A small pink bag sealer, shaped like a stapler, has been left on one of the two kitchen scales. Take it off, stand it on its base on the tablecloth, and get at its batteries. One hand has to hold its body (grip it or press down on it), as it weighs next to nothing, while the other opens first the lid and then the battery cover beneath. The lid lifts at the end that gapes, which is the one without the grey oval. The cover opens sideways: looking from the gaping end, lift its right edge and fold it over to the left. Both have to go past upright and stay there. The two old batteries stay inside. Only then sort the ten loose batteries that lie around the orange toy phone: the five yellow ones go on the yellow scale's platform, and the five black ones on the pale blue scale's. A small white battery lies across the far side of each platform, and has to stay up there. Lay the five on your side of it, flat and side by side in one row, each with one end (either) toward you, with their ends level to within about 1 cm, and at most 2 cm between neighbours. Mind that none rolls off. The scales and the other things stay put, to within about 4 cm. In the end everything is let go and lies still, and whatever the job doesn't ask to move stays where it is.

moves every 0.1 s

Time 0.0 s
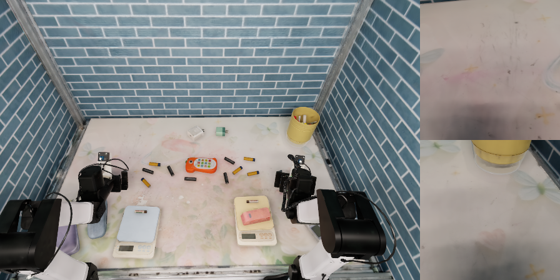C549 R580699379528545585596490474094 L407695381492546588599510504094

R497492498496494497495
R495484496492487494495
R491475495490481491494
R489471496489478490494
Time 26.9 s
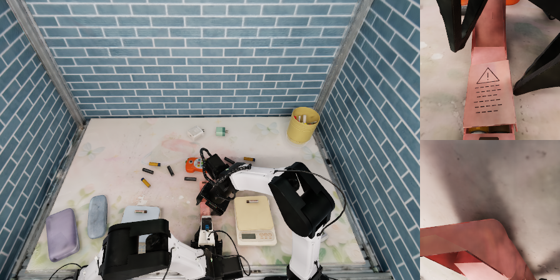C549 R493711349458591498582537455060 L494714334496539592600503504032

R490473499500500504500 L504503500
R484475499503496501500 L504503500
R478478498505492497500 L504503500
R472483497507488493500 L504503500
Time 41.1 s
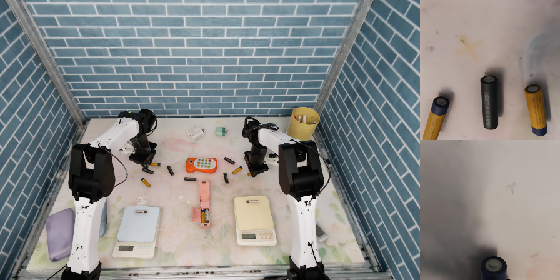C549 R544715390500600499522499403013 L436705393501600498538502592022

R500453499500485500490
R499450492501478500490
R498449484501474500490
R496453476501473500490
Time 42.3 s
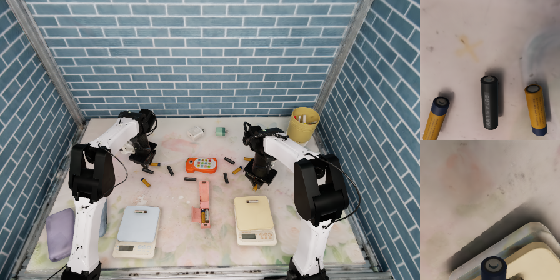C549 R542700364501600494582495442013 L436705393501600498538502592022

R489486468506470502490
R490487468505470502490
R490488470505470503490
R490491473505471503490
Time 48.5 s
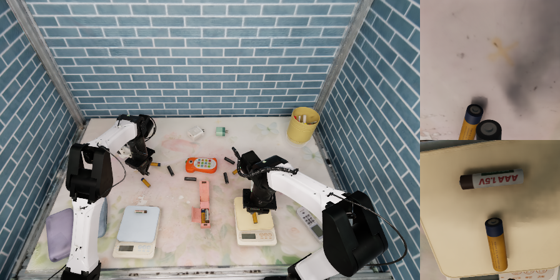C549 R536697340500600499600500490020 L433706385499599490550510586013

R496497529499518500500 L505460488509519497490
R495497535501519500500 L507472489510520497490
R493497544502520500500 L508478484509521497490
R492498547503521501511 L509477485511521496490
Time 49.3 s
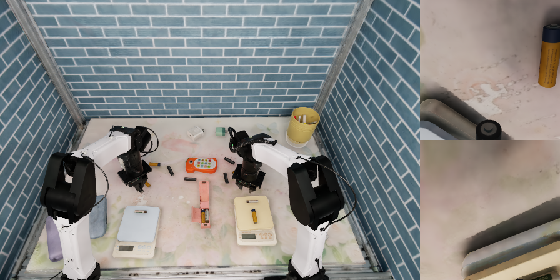C549 R531702365500600498590499456030 L433702363497599486577511562013

R494498544501521500500 L510481488514522495490
R494498544501522500500 L510481487513522495490
R495499542500522500500 L510482487513522495490
R496499540500522500500 L510483487513521494490
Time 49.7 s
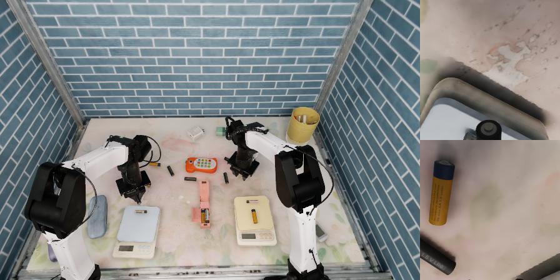C549 R529704378500600500582500442030 L434701353496599487587510548013

R496499539499522500500 L510484483513523494490
R497499538499522499500 L510484480513524494490
R498498529498518499500 L511485487512521494490
R501496513498513499500 L511487488512521494490
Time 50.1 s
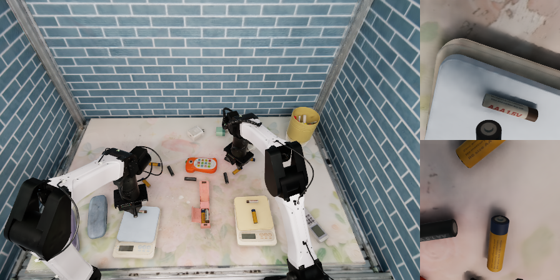C549 R525707394499600501569502427030 L434700340496599488596507528013

R504494499497508499500 L511491490511521494490
R505492496498505499500 L510493489511520494490
R504492498499504499500 L511493494511517494490
R503492500499503499500 L511494500512514493490
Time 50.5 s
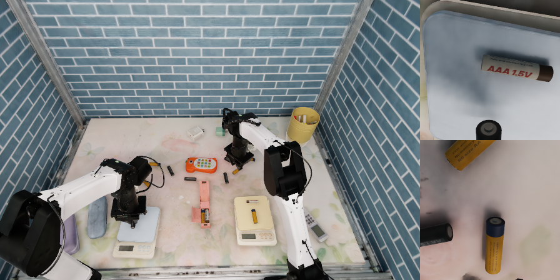C549 R526707393500600499566499425030 L435701331495599488599507511013

R503492500500503500500 L511494503512512493490
R502493501 L511494506511510493490
R502496500 L512493508511509494490
R501497500 L512493509511508494490
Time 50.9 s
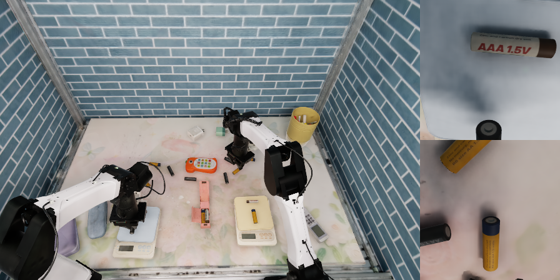C549 R527706393500600499564499424030 L435702328495599489600506504013

R500497501 L512494508511508493490
R499497501 L511494508511507493490
R499497502 L511493510511506493490
R500497502 L512492512511505493490
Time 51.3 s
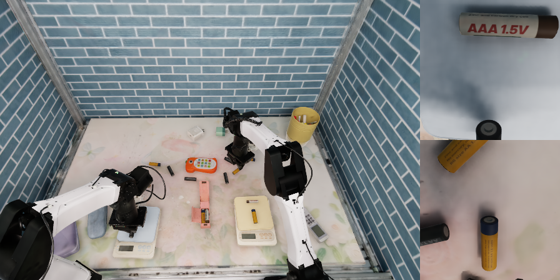C549 R527706393500600498564499423030 L435703325494599489600506498013

R499497502 L512491515511504493490
R500498501 L512490515511503493490
R500498501 L511490515511503493490
R500498501 L511490515511503494490
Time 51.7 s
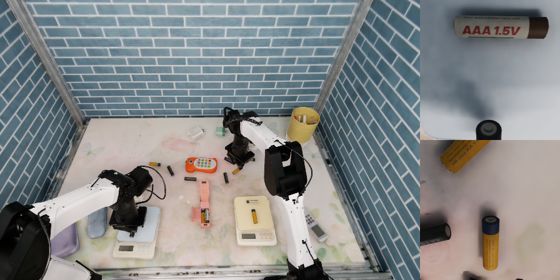C549 R527706393500600499564499423030 L436702326496600492600504497013

R500498501 L510492513509502495490
L507496509505501497490
L504498506503501498490
L502498504
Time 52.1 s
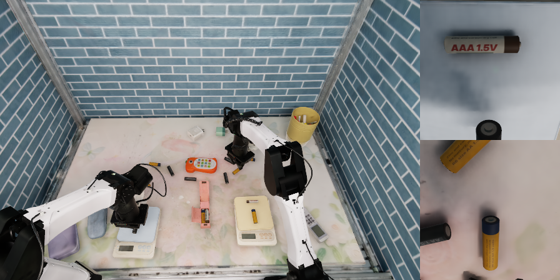C549 R527706393500600499564499423030 L437701329499600498600501495013

R500498501 L501499502
L501499501
hold
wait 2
R501508502500501500500 L498505501499501500490
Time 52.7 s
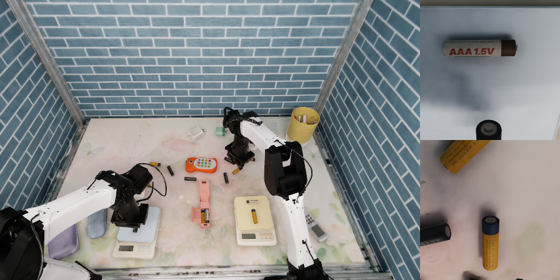C549 R527706393500600499564499423030 L438701329499600499600501495013

R503517503500502500500 L497511503499502500490
R503527502 L497517502
R503536499 L497523500
R502536497 L497522498
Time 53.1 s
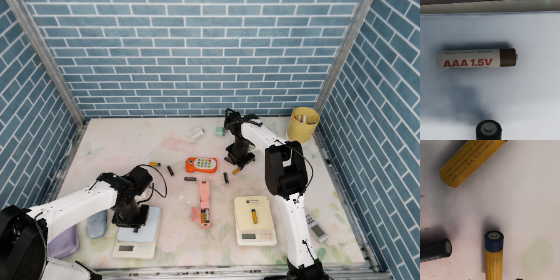C549 R528710394499600500563501423030 L437704330500600500600500492013

R500532498 L498519499
R500526498 L499512500
R501524495497501499500 L498509499
R502523493495501498494 L498507498
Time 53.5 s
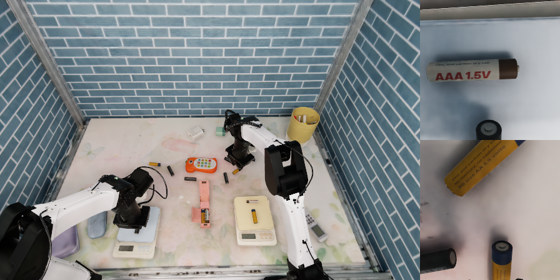C549 R527711396498600503563503423030 L438706330500600501600500492013

R502522492495501498494 L497507497
R502521492495501498500 L497507496
R502521492495501498500 L497507496
R502519492495501498500 L497506496
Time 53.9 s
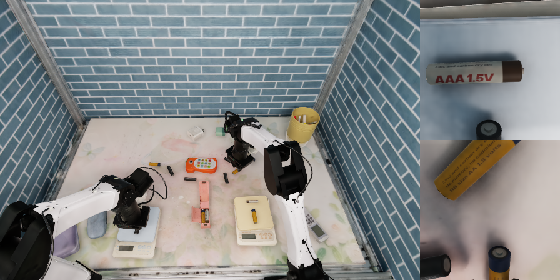C549 R527714395499600501563502422025 L437707330500600500600500492013

R502515493496501498500 L498504498
R501507497498500499476 L499502499
R500502499499500500476 L499502499
R501502497499500499488 L499502499
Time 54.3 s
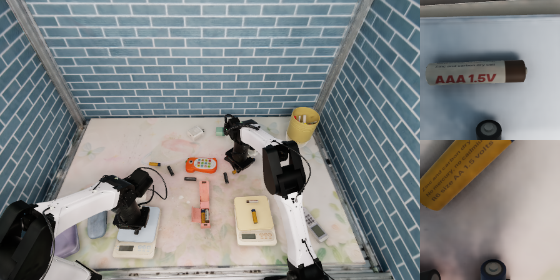C549 R527716394499600500562500422013 L437708330500600499600500492013

R501502497499500499488 L499502499
R501502498499500499488 L499502499
R502502498 L499502499500500500514
R502502498 L499502499500500500505
R501502498 L499502499
R501502498 L496502498
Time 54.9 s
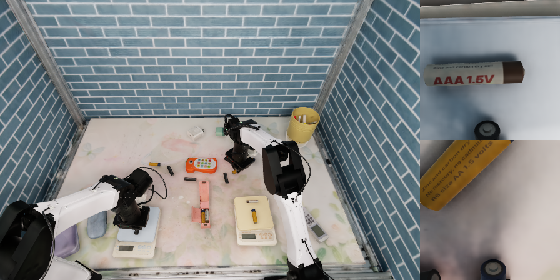C549 R527716394499600500562500422013 L437708330501600499600499493018

R501502498 L498502498
R502502498 L498502498
R502502498 L498502498
R501487498 L498488498
R501473498 L498473497
R501456493499492499490 L500462493500495501500
R499440494502484501490 L503453492501490501500
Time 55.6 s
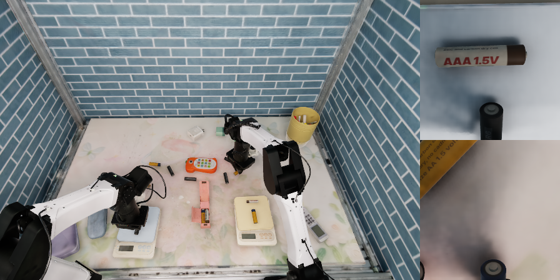C549 R529713391502600495564494423013 L437703329500600497600500494018

R498445489504480503490 L507464508502487500500
R498449483505480504490 L510479522501487501500
R497455479507481504490 L512492534500487501500
R494464486507485504490 L510495528501491501500
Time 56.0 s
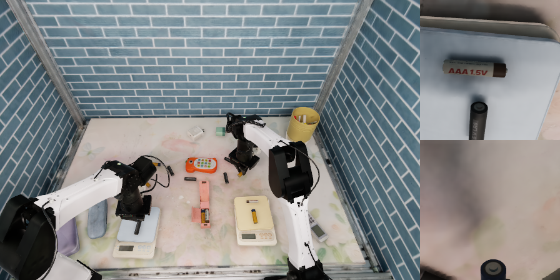C549 R531705383504600492575492434013 L440699335499600495600501505018

R492471487508484504490 L511494532503490500500
R492475487509483505490 L513492538505490499500
R493476480508481505490 L516493548505489499500
R491473490510484506490 L513493539505491499500
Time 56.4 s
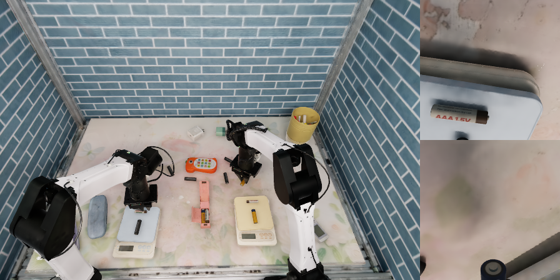C549 R532705374505599489582490444013 L443701344499600495599502512018

R490473492511484506490 L513493538504490499512
R490476488511483506490 L513493539504490499512
R492479480510481506490 L515495546504489499507
R491478488510484506490 L511494534503491500500
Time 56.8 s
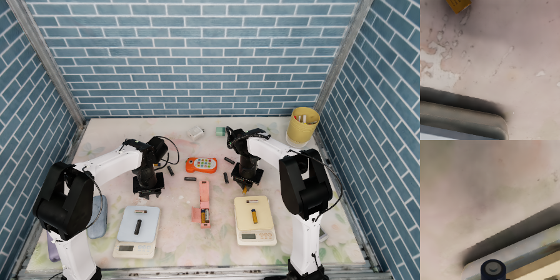C549 R532704364505599490590491458013 L447703358500600496598501521029

R491478490510484507490 L511494533502490500500
R490479489510483507490 L512493535502490500500
R491481480509481506490 L514494543502488500500
R490480487509484506490 L510494532502490500500
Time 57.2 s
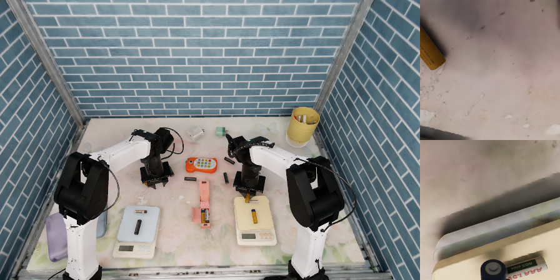C549 R533703356505599490595492470013 L451704368500600498596500529029

R490481490510483507490 L510494530501490501500
R491483490509483507490 L510493529500490501500
R492485486508483506490 L512493535501490501500
R490484490508484506490 L508494529500490501500
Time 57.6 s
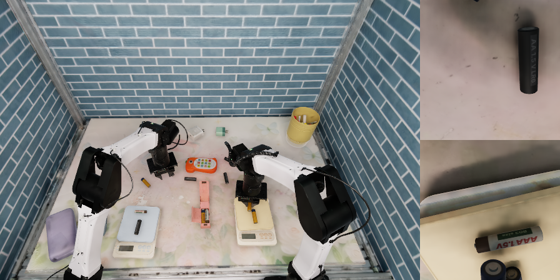C549 R533702347505599491599493486013 L456706381501600499593500537029

R490485493509486507490 L505494521499491501500
R490487495509488507490 L504492516499493501500
R491488496508490506490 L504492513499494501500
R489487499508491506490 L503492510499495501500
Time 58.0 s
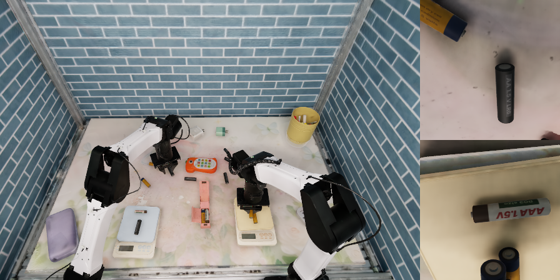C549 R534703341506600492600494495013 L457707388501600498591500542029

R489488502508492506490 L503492507499495501500
R490488503508493507490 L502492506500495501500
R490487503508494507490 L502491506500495501500
R490487503508494507490 L502491507500496501500
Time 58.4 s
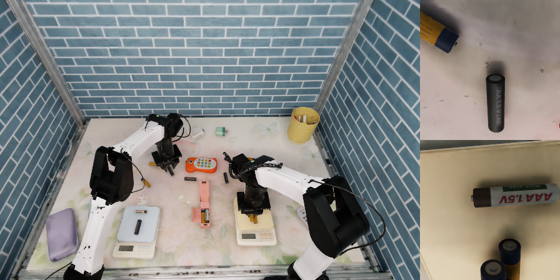C549 R534703339506600493600494500013 L458707390501600498589500545029

R489487503508494507490 L502491508500496501500
R489487505507495506490 L501492504500497501500
R488487508507496506490 L499492500
R489486509507497506490 L499491498
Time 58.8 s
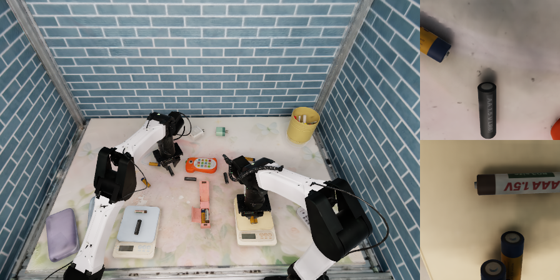C549 R534704337506600493600494502013 L459708392500600498589501546029

R489486509507497506490 L499491499
R489486510507497506490 L500491500
R489486510507497506490 L500491500
R490488509507498506490 L500492501
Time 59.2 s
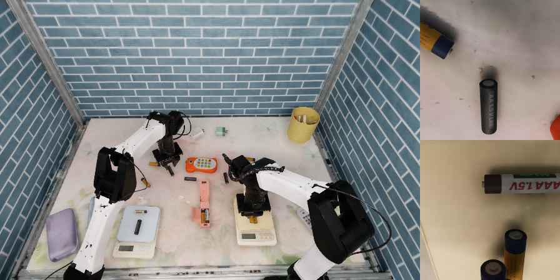C549 R533702338504600496600496504013 L459706392500600498588501547029

R492491508505498505490 L500495500
R493494506503499504490 L500497500
R495497504
R497498502
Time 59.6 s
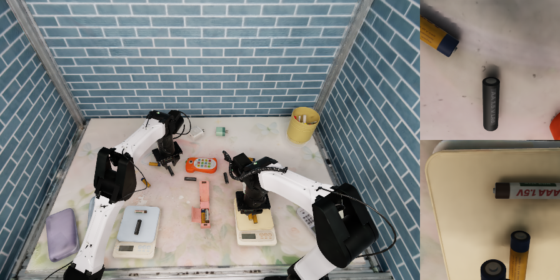C549 R532700339501600499600499505013 L458705392500600498588502548029

hold
hold
hold
hold
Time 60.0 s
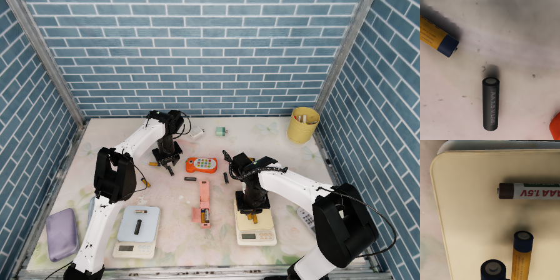C549 R532700339501600499600500505013 L458705392500600498588501548029

hold
R500507500 L499509501
R499514500500499500490 L498518502500501500500
R499520500 L498528502
R501526496 L498532503
R502525494497499498490 L499529504
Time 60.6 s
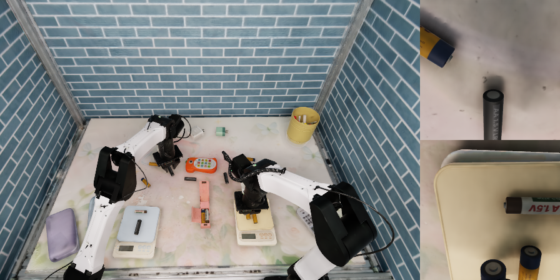C549 R531703341499600501600501505013 L458711392499600497588502548029

R502522495497500498490 L499525504
R501516496 L499518504
R502513495 L499512503
R503511493498500498490 L498509502501502499493
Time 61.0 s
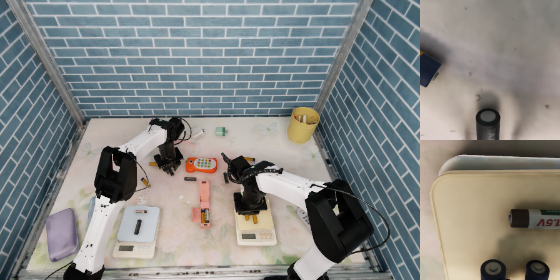C549 R530705341499600502600501505013 L459715393500600498588501548028

R504510492497500498490 L497508500500502500493
R504510491497500498490 L497508499
R504509492497500498490 L498504501
R504508493497500498490 L498504500
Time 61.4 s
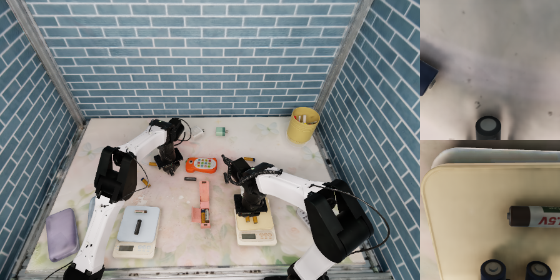C549 R531707340500600500600500506013 L458716393500600498588501547023

R502505496 L498503499
R501503498 L499502499500500500477
R500502499 L499502499499500500477
R500502499 L498500497499500501487
